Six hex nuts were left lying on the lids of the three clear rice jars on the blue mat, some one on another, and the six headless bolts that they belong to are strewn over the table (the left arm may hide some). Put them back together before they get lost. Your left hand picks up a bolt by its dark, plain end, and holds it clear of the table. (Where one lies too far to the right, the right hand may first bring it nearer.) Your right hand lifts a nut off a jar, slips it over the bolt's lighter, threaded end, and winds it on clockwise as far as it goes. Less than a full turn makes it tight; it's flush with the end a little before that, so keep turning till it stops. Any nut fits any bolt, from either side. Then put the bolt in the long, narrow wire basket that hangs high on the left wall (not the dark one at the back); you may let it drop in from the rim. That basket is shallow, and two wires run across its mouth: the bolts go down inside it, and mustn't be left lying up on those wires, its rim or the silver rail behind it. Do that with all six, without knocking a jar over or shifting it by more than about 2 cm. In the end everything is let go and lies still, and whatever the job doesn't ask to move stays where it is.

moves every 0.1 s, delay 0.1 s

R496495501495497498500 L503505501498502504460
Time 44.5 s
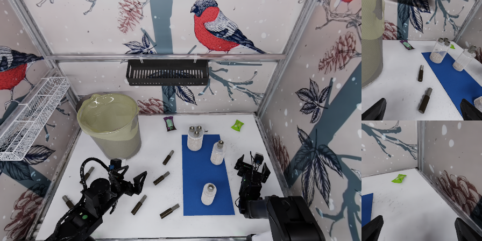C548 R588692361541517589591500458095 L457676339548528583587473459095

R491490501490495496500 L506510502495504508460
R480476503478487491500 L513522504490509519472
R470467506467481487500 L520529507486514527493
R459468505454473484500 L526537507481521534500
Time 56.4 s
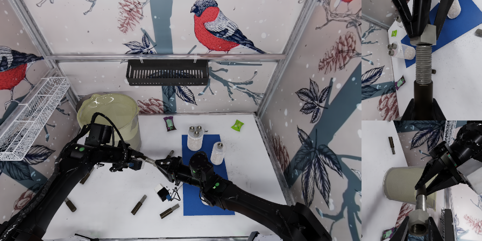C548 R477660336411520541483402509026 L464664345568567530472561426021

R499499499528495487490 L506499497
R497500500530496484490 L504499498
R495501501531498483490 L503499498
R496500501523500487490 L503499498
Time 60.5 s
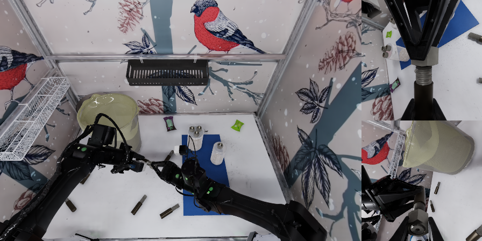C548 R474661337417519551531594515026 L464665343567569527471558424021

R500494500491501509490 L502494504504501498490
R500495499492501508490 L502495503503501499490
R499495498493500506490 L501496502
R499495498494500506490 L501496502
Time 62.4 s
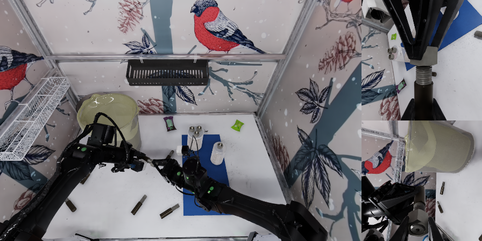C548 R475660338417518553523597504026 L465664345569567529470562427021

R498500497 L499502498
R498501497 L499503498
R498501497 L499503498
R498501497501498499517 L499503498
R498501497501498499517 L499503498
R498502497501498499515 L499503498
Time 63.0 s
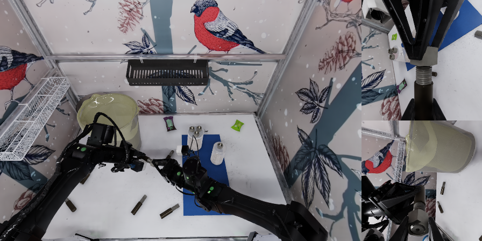C548 R472658334413514547520598507041 L466662344570565529470564429021

R507509511500506496500 L495507498496497502490
R512513519499510494500 L493509499496496503490
R511514518499510494500 L493509499496496503490
R514513515499509494500 L489510500496496503490
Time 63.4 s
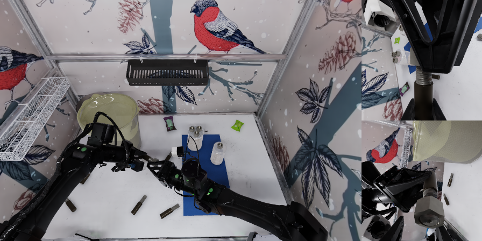C548 R471657333411513544518598508041 L467662345571564528470564429021

R517511510499508495500 L486510502496496503490
R525510505502507491500 L473506503494491505490
R532510497505505487500 L460502506492485506490
R540516495512502474500 L441491505489471509490
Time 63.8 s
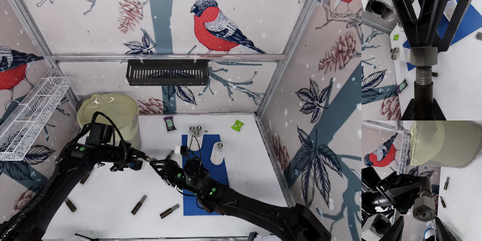C548 R476655333414515548522597510041 L461662346568567531474561425021

R544525495516500463500 L429482502486460511490
R546537497520496449500 L420474497484449512490
R546542497522491441500 L414472493483442511490
R548540497523485437500 L410475491482437510490
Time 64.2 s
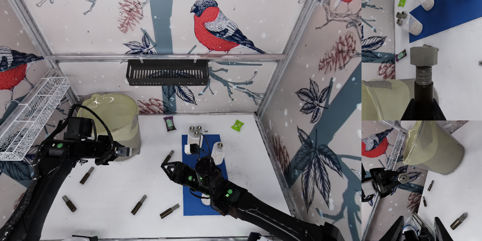C548 R488656332420533551552580530041 L441652349545575549505553415021

R551541495522481434500 L407479489482434509490
R554541492519475434500 L405481489485432508490
R556540490516471434500 L404483490487432507490
R558543490511466435500 L403484491490431507490
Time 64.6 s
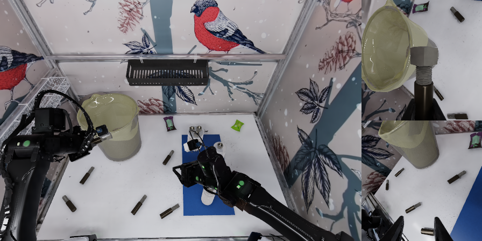C548 R501659332436560548575533558041 L415640348507581558553547429021

R558545488507463435500 L403481491494431508490
R560547486501458438509 L408480489497435509490
R561547484497454441509 L412479487500438510490
R559546483493454448505 L429484487500450509490
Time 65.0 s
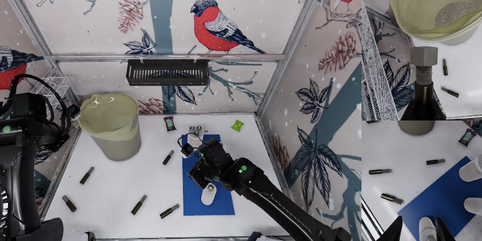C548 R515667332462585536554489583049 L390631349470581550583548472021

R555544481489454454500 L444490488500461509490
R544536482488463464500 L464497488498475507490
R535527484489471473500 L476500489497484506490
R524518486491481482500 L482501492496489506490
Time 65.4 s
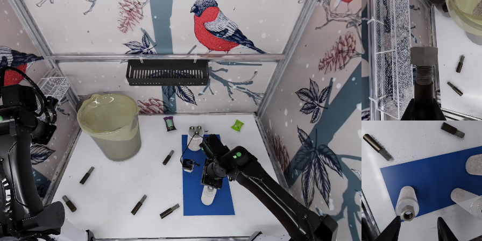C548 R527677329483596520515482597049 L379628347455579541586550496021

R517511488493489488500 L484501495497492506490
R513509490494495491500 L484501496497493506490
R511509492494498493500 L486501497497494505490
R510509492494500493500 L489501498497495504490
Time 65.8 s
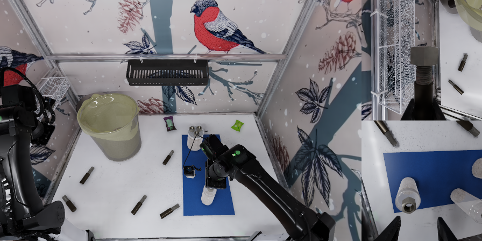C548 R529677328486597518504483598049 L377628346451579538585553500021

R510509493494500494500 L493501500498497503490
R508507494495501495500 L497499499
R506504495497501497500 L500497498
R504502497 L501497498
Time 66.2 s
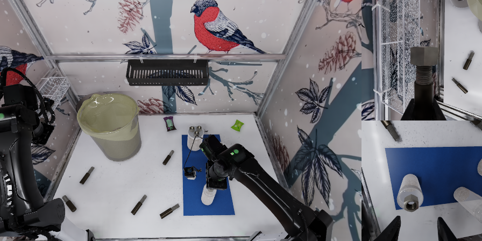C548 R531679327490599514504486599049 L375629346448578534584555501021

R502501498 L501497499
L502497499
L502498499
L502498499
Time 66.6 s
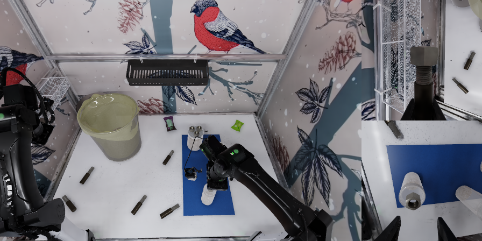C548 R531679326491599513504487599049 L375629346448578535584555501021

L502498499
L502498499
L502498499
L497497506501502502490
L492496512501502504490
L481493531502504510490
L469492549503506516490
L456493568502506521490
L448494579501506524490
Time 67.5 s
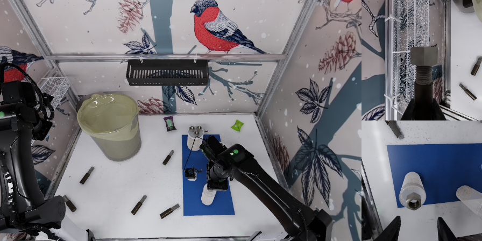C548 R531680326491599513504487599049 L370626355442572539578563499021

L445494575501505524490
L447493566500504522490
L453497545499503517490
L459500531498502513490
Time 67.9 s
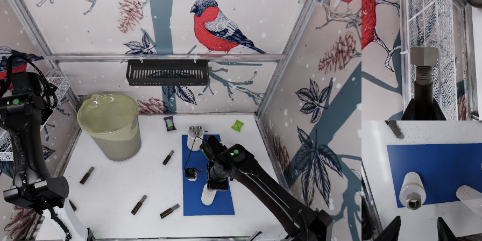C548 R531679326491599513504487599049 L356627375432560542564576495021

L470506516496501508490
L477506512497501505490
L485505511499501503490
L490504511
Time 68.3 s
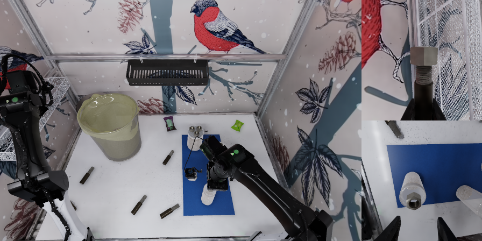C548 R531679326491599513504487599049 L350628377429558540561579492021

L492504511
L492504511
L493506510
L493506510
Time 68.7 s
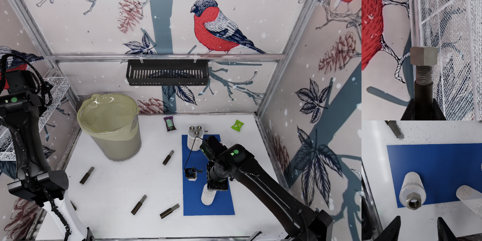C548 R531679326491599513504487599049 L349627377429558540560579492021

L493506509
L495504507
L498501504
L500500502
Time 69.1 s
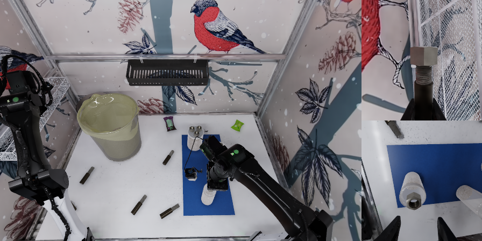C548 R531679326491599513504487599049 L347628379428557540559580492021

hold
L501502501
L501502500
L501502500
L501502500
L501502500
hold
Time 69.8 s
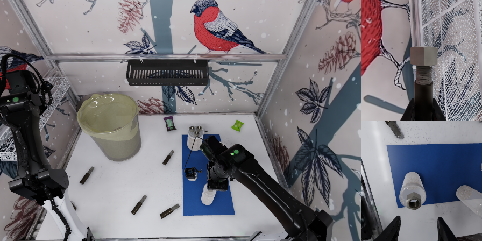C548 R531679326491599513504487599049 L347628379429557541559580492021

hold
hold
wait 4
L500500499500500500522
L501500499500500500522
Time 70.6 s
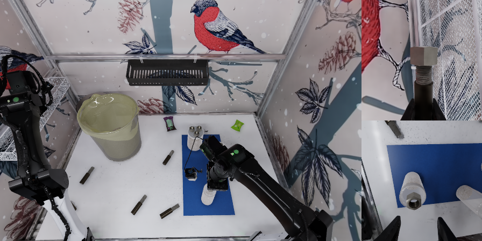C548 R531679326491599513504487599049 L347629379429557540560580492023

L501499499500500500519
L501497498
L502499496
L502500496
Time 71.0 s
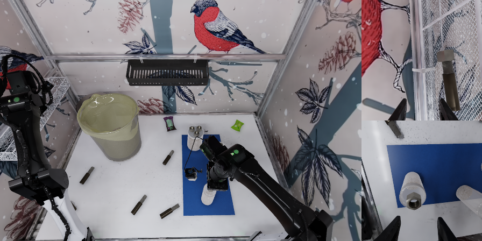C548 R531679326491599513504487599049 L347628380428555542559581494042

L505500496499500500500
L508497497500500500500
L518485495504500501500
L527470492510500502500
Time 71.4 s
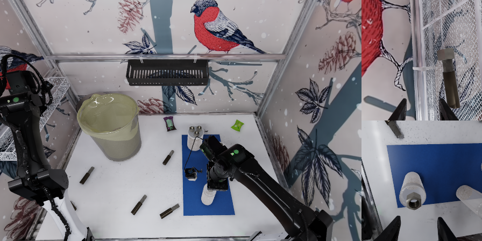C548 R531679326491599513504487599049 L348628380428556541559581494042

L543465481512502500500
L552465470513504498500
L559472458511506494500
L562480453510508491500
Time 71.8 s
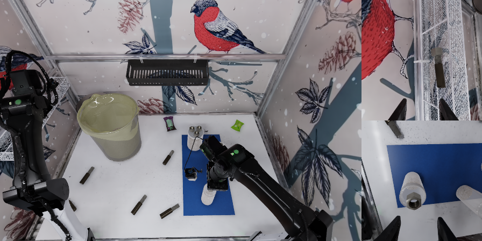C548 R531679326491599513504487599049 L363619371431553550560580497042

L565490451506510488500
L567501451502513486500
L567513458499515485507
L567523463496516484507
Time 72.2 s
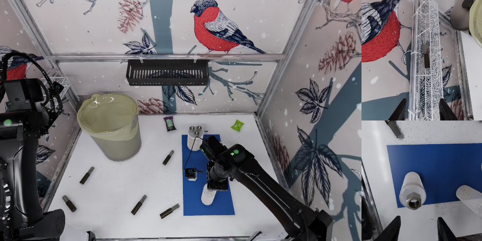C548 R531679326491599513504487599049 L384612355443553563566575497045

L565540480494516483500
L564552494493516482500
L561566508491515482500
L561567518493514482500
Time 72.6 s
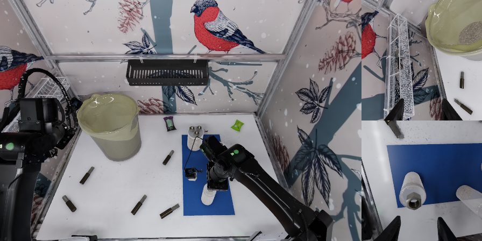C548 R531679326491599513504487599049 L404625348464565567575563479048

L561564523496512482500
L562559525498510481500
L562555524498509481500
L562553524498507481500
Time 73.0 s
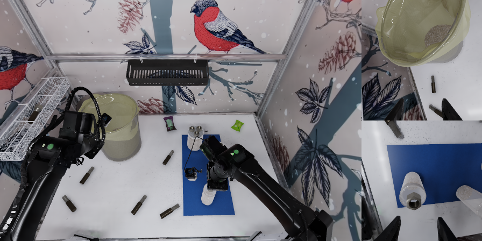C548 R531679326491599513504487599049 L423647353483575564579549464048

L563557525496506482500
L564562526493506482500
L564564526491504483500
L564563524491503483500
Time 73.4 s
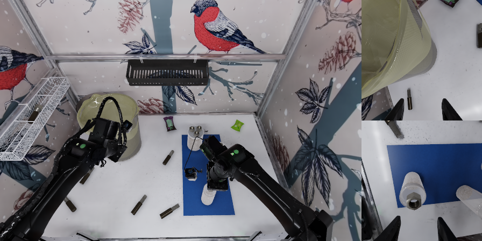C548 R531679326491599513504487599049 L441666359498581559583534455048

L565563522491502484500
L564564520490502484500
L564565520489501485500
L563566519488500486500
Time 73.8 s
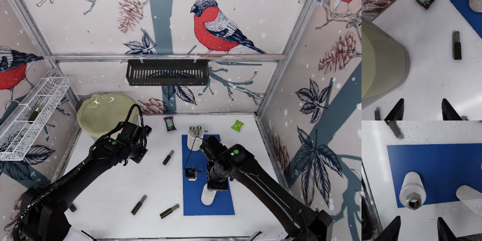C548 R531679326491599513504487599049 L460685366510586549585518450048

L561561517488499487500
L559553517489499488500
L547535515492498489500
L536525511494498491500
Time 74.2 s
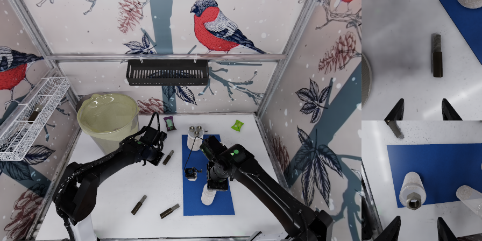C548 R531679326491599513504487599049 L476705371518591538586504450048

L521514505496499494500
L513508501497500496500
L509506499498500498500
L507506498
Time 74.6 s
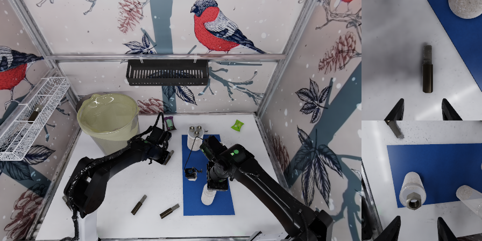C548 R531679326491599513504487599049 L479707372521590537587500451048

L507506498
L506506498
L505507498
L503506498
